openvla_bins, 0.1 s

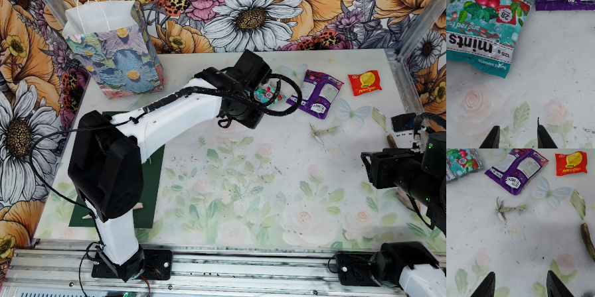R 349 15 576, -5 -35 93, 99 -13 0, 46. L 75 -93 699, 32 8 94, 80 50 -32, 34. Camera 702, -6 -45 -89

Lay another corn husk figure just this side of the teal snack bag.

128 128 128 128 128 128 125 118 128 129 126 125 123 93
